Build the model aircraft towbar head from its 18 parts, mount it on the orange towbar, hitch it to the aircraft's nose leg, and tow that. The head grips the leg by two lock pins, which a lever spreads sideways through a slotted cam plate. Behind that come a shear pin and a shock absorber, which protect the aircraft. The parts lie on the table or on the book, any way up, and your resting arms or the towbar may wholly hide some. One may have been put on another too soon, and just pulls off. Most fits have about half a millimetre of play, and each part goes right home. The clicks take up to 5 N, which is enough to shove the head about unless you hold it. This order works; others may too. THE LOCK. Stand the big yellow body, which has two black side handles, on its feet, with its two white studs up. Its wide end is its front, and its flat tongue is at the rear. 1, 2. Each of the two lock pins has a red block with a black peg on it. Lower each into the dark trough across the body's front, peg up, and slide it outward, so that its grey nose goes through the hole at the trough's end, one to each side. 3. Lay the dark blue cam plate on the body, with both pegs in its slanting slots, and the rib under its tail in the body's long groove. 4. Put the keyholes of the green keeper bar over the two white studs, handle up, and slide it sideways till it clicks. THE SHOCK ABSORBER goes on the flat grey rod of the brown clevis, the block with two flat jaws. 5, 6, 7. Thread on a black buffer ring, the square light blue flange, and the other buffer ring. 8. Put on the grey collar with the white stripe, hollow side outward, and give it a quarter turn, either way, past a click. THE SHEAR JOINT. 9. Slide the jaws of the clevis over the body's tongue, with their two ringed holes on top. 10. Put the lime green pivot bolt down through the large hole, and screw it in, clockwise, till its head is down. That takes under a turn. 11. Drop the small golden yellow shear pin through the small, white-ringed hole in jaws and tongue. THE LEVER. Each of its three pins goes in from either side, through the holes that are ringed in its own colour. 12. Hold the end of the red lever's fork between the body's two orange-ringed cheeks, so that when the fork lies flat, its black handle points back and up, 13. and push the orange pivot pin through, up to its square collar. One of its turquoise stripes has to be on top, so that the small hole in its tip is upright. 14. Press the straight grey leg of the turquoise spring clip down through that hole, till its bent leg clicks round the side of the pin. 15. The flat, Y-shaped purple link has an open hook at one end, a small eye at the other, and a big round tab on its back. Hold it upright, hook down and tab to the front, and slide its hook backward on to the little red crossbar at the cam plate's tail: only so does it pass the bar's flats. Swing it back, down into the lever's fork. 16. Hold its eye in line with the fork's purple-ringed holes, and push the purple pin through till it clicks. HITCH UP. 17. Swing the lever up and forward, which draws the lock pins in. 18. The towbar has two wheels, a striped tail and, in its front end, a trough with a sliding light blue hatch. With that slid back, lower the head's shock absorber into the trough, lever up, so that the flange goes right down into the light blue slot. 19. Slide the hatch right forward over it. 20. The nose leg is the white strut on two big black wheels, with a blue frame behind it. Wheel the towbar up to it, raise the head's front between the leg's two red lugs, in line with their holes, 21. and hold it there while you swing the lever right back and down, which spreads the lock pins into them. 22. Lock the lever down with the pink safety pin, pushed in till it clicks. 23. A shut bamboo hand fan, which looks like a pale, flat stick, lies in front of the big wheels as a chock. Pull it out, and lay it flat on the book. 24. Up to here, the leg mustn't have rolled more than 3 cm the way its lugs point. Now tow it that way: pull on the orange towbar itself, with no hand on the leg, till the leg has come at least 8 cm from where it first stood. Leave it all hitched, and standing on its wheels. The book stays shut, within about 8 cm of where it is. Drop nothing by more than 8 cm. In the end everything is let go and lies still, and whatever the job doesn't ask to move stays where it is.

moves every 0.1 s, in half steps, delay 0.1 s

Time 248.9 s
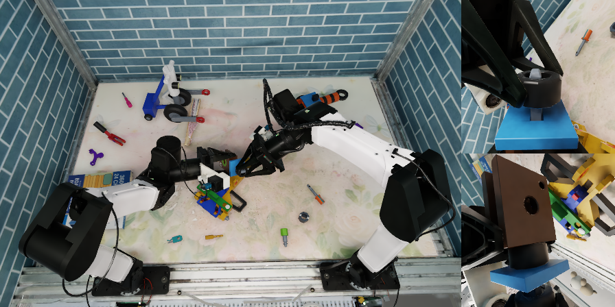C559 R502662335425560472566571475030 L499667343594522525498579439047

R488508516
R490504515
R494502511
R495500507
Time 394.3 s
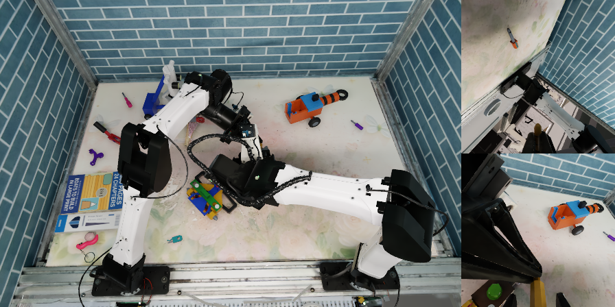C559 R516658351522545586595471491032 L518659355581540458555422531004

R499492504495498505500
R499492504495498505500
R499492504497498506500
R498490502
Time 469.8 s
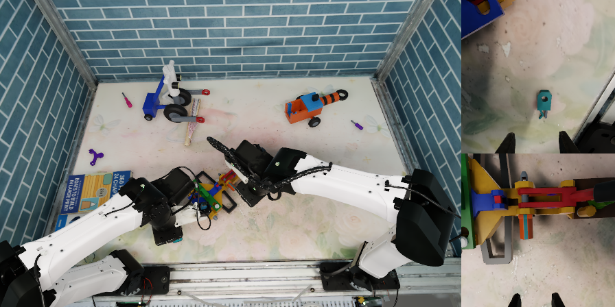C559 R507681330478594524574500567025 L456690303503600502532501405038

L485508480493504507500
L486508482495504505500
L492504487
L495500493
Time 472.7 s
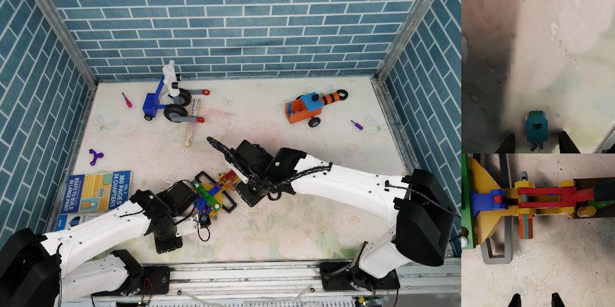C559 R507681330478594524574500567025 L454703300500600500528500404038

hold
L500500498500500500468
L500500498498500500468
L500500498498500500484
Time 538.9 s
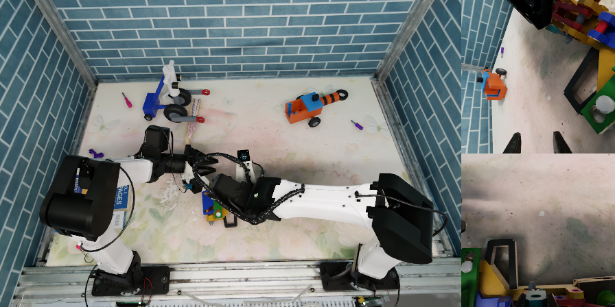C559 R505682336495577563600499509016 L485685351591538514472584453028

R494498501
R496498499
hold
hold
R500498502
R502500502
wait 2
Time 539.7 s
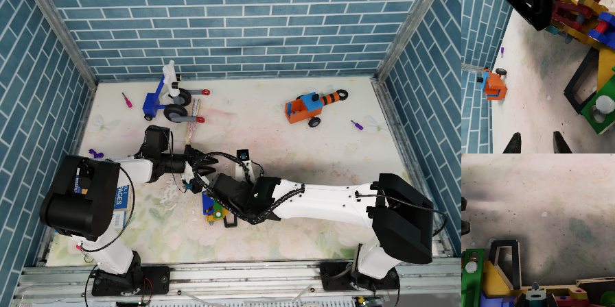C559 R504682336494577563600501509016 L485685351591538514472584453028

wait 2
R502502500
R504502503
R506502503500502498490
R508504503
R508504503
R508504503
R508504503
R508504503
R508504503
R508504501
R506504501
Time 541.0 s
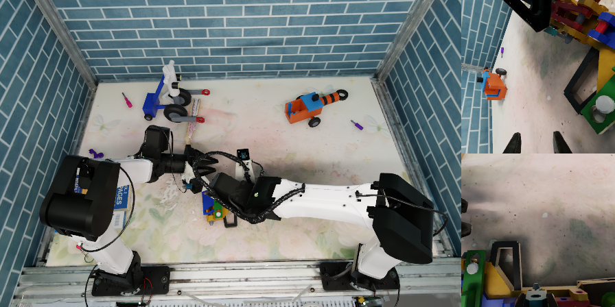C559 R504682336494577563600501509016 L485685351591538514472584453028

R506504499
R506504499
R506504499
R504504499
R504504501
R504504501
R504504501
R502504500
hold
R502502500
R502502500
R502504500
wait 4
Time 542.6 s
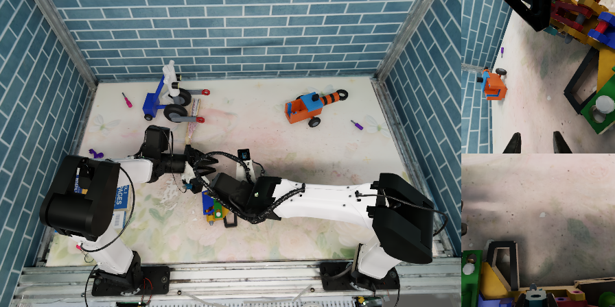C559 R505682336495577563600500509016 L485685351591538514472584453028

R500504500
R500506500
R500508500498500498490
R498508500
R498506500
R498504500
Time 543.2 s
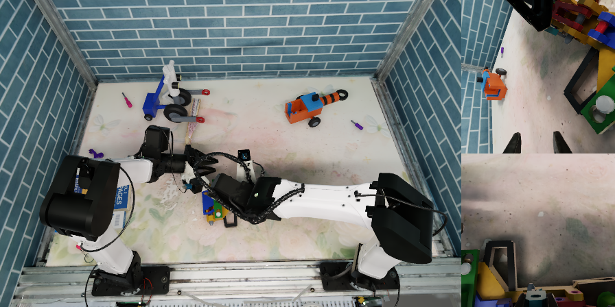C559 R505683336496577563600499508016 L485685351591538514472584453028

R496504499
R496504499
R496504499
R496504499
R496504499
R496502499
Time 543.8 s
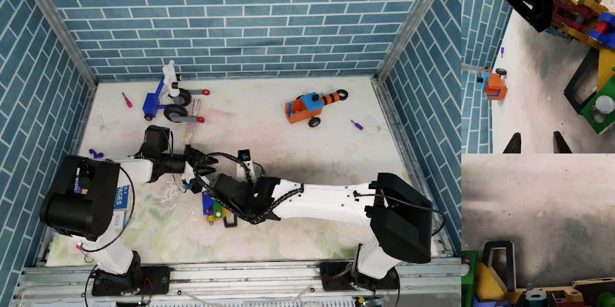C559 R505684336497577563600498508016 L485685351591538514472584453028

R494500497
R494498497
R494496497
R494496497
R494496497
R494496497
R494496497
R494496499
R494496499
R494496499
R494496499
R494496499
R496496499
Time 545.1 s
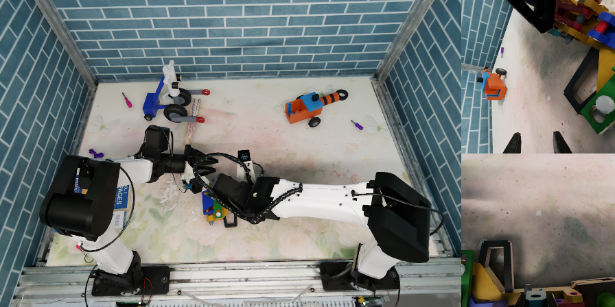C559 R505684336497578563600498508016 L485685351591538514472584453028

R496496501
R498496502
R496496501
R496496501
R501480506
R506462513500502500490
R506436515500502502490
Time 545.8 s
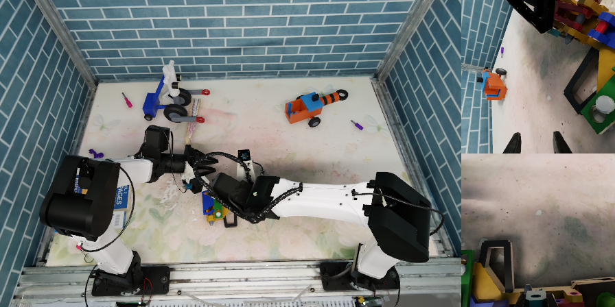C559 R504682337495579562600500508016 L485685351591538514472584453028

R508416515501502504490
R523436511496508512490
R534466505492514517490
R534494501486518524490
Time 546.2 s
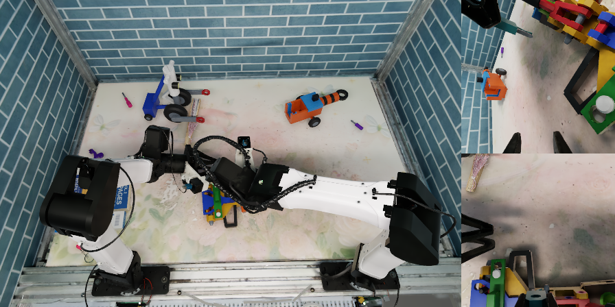C559 R502670339487578561599512506016 L485685351591538514472584453028

R528508500484520530490
R522514499483522534490
R514512500483522538490
R508508501484522542490
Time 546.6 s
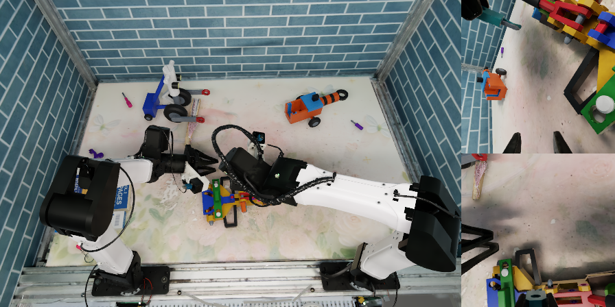C559 R505670339476580555594533493016 L485685351591538514472584453028

R508504501486520544490
R506502503486520544490
R504498503485520546490
R502494502485518546490 L518490486501494504500
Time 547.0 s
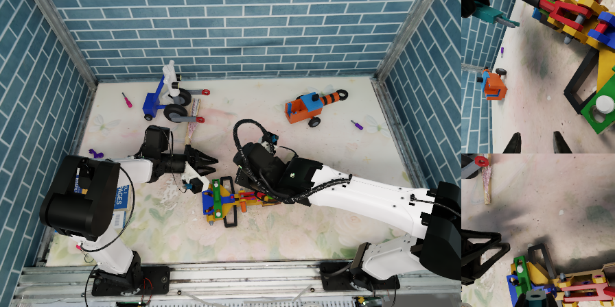C559 R505669339464578552585551483016 L485685351591538514472584453028

R504494501483518548490 L536478471503488508500
R504492501486516544490 L546458458507478509500
R502492500486514540490 L548434462512468504500
R502494500489512535490 L535434479512462500500
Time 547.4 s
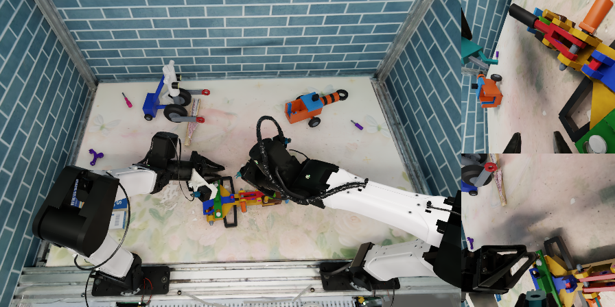C559 R505667338450572548569567472016 L492682342589542517470583453028

R502494500487510535490 L527434484509456491500
R506490499487510538490 L519430482506452483500
R506492501490508531490 L509440491506458483500
R506490497489508533490 L503430494506458475500
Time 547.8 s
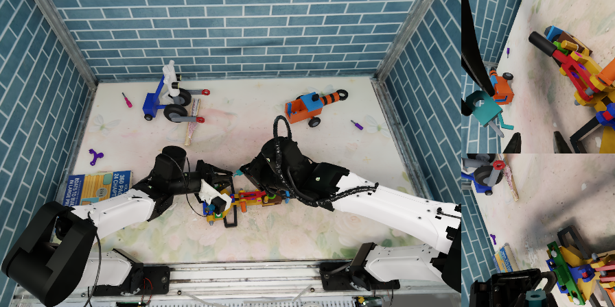C559 R505664338439565545554576464016 L497674334586539532480585451028

R506488499489508535490 L503428494506462471500
R508492499492506531490 L502432488506470471500
R508488501492506529490 L502428488507474467500
R507490505494508525490 L501428490507480467500
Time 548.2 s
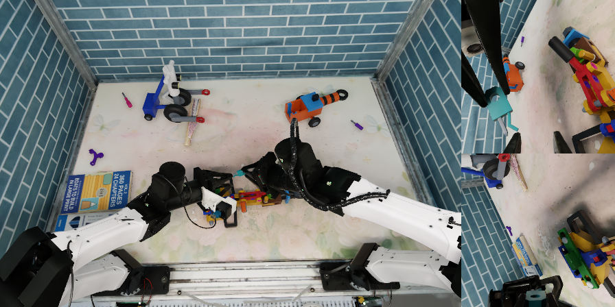C559 R505661336429557542541581458016 L496669332583532546495586449028

R510494503495508523490 L502432488508484469500
R509496505497508520490 L503436490508488471500
R508496503497504518490 L498448498508486475500
R508496501498504516490 L494456499505486478500
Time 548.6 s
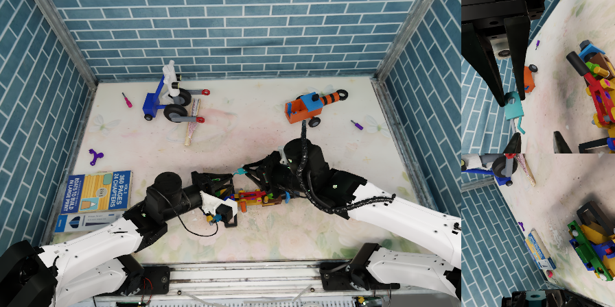C559 R505659336424550542529584454016 L497664328584523550507586449028

R510500501496504514490 L492458499505486478500
R510500499496504512490 L492454499505486478500
R512500500496504512490 L492456499505486478500
R512506500499504508490 L492462503506490483500
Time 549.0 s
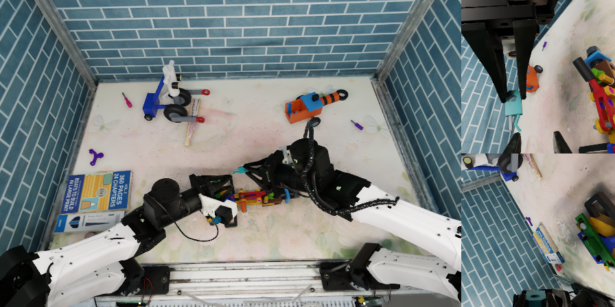C559 R506657335421545541523585452016 L497661327583518553514585449028

R510510501 L493466505506490487500
R508514503 L493470507506492489500
R509514505 L495472507508494489500
R509516505 L495474507507494491500
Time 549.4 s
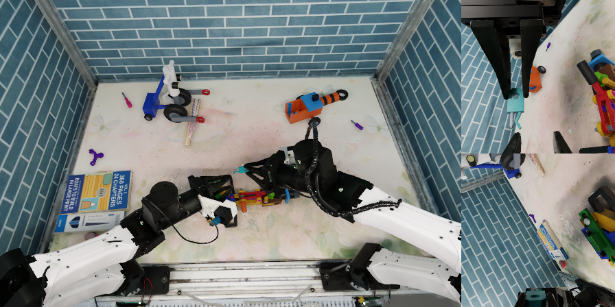C559 R506657335420543541521585452016 L497660327583516554517584449028

R509516505 L495474505507494491500
R509514505 L497478506505496493500
R505506505 L497482504505498495500
R503502505 L500492502
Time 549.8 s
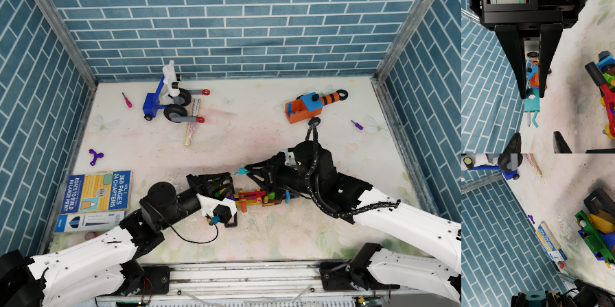C559 R507659335420544541521584451016 L496658328582512556520585451028

R501500504
R501500504
R502500502
hold
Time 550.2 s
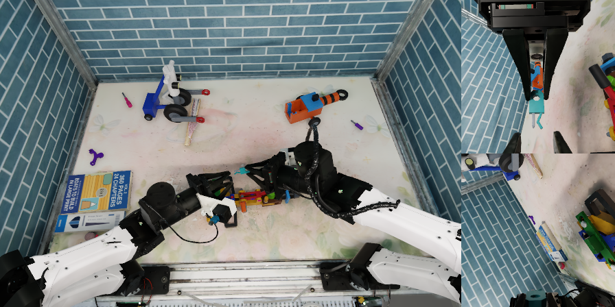C559 R507658335420544542521585451016 L496657328582511556521585452028

hold
hold
hold
hold
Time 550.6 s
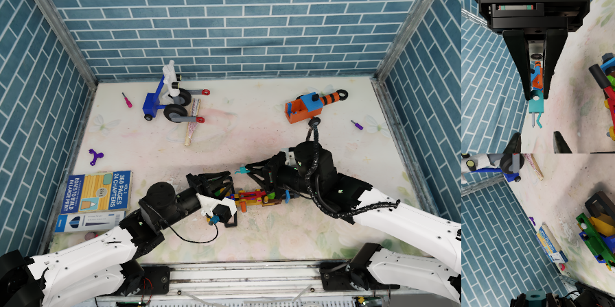C559 R507658335421544542521585452016 L496657328582511556521585452028

L511504508
L520504517
L518502517
L522490519
L522474517505500495500
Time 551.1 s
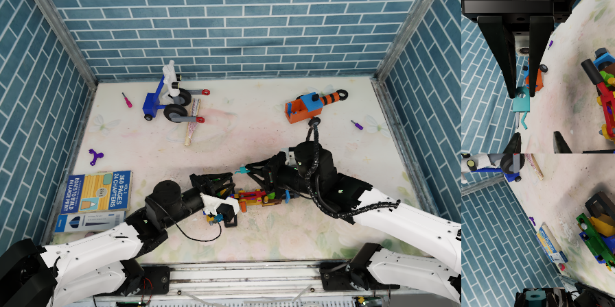C559 R507658335421544542521585452016 L498662329582517555517584449028

L522466517507500493500
L522472515507500493500
L522476513505500495500
L522478513505500495500
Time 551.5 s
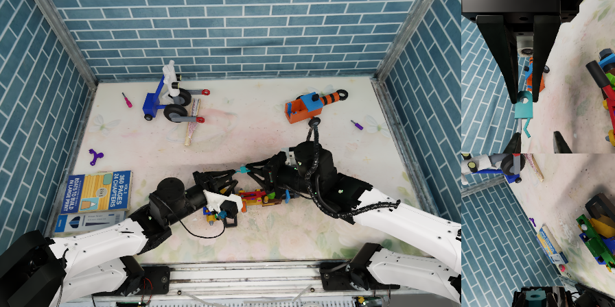C559 R507659336422544544521585452016 L500661331581515556519585450028

R497500495 L524476514505500495500
R497498495 L524476514505502495500
R495498493500494502490 L523474509505502495500
R491496491499492504490 L520474505505504495500
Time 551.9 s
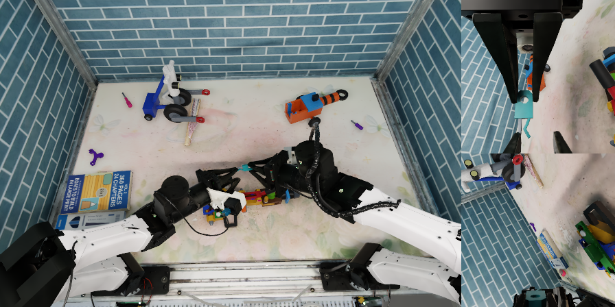C559 R509659338423545546521585451016 L501662333580516557519585450028

R490496488499492504490 L516472502505504493500
R490496488499492504490 L516472502505504493500
R490496488499492504490 L516472502505504493500
R490496488499492504490 L516472502505504493500
R490496488499492504490 L516472502505504493500
R490496488499492504490 L516472502505504493500
R490496488499492504490 L506482501503502496500
R490496488499492504490 L496492497500500498500
R490496488499492504490 L495488495
R490496488499492504490 L493484493503502496500
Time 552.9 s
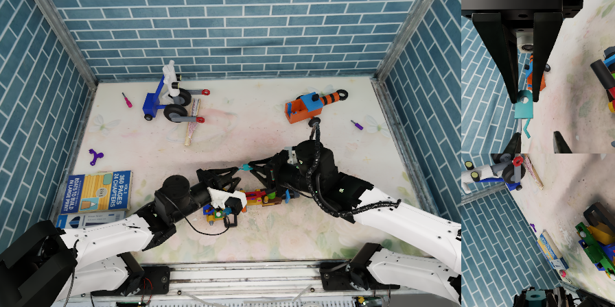C559 R508658337422544545520585452016 L501661333580515557519585450028

R493500491498494502490 L495484493
R495502493 L497484494
R499504496 L497482492503504496500
R501506496 L497480490503504494500
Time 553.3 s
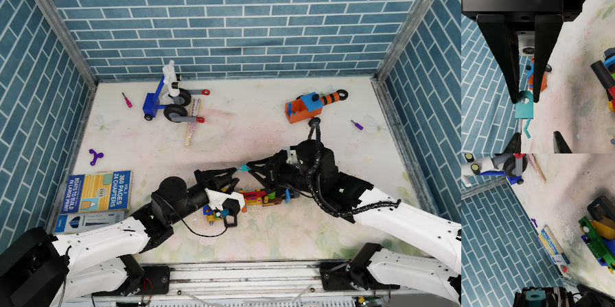C559 R507658336420543543520585452016 L500660331581515557519585451028

R502506498 L505482495503504494500
R504506501 L514484500503504494500
R504506503 L514484502503504496500
R504506503 L517484506503504496500
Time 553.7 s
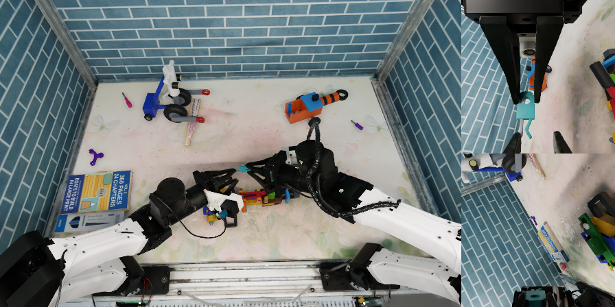C559 R507658336420543542521585452016 L500661331581515557519585450028

R502502502 L521482511503502496500
R502502502 L524482514505502495500
L526478516505502495500
R496494499 L522472513505502493500
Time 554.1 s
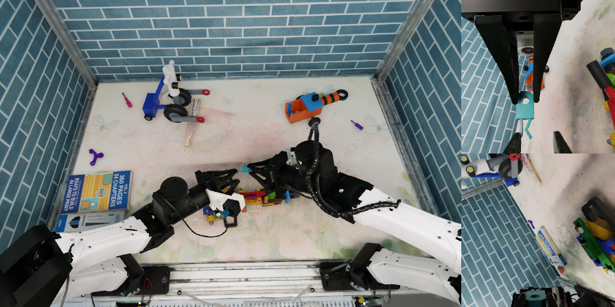C559 R509660336423546544522584450016 L501662332581516556518584450028

R492490497503496505490 L519468511505502493500
R490488497503496506490 L517468508505502493500
R504490515506506503490 L512478504505502495500
R511494524506512501490 L510484501
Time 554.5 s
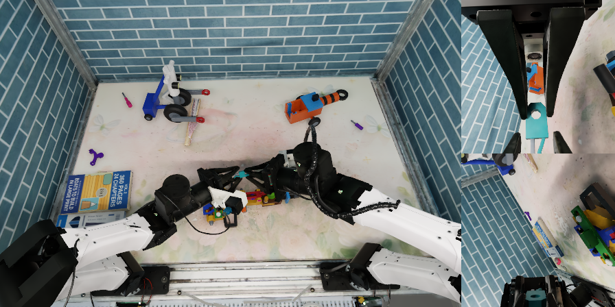C559 R506659333419544538523584451016 L502661333581514557520585451028

R513498522504512499490 L510484501
R510500518502510498490 L510484503
R510502514502508498490 L506488503
R509504511500506498490 L504494501
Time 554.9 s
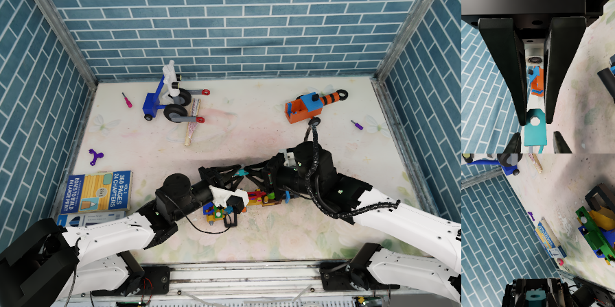C559 R506658334419543540522585452016 L504658334582512556521585452028

R507504509
R505504505
R502504500
hold
